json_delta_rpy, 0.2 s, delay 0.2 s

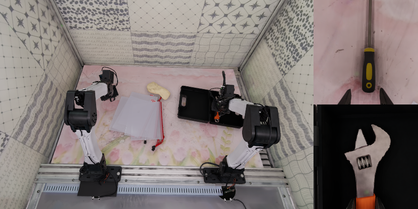R 386 -340 25, 45 -10 -89, -21 -98 0, 23. L 454 335 35, 43 22 -87, 44 -90 -1, 36. Camera -154 46 889, 54 -1 -84, 1 -100 2

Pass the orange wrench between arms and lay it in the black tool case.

{"right": {"position": {"x": -0.5, "y": 0.2, "z": -0.3}, "rotation": {"roll": 0.1, "pitch": 0.2, "yaw": 0.0}, "grip": 0.00}, "left": {"position": {"x": 3.2, "y": 0.9, "z": -5.5}}}
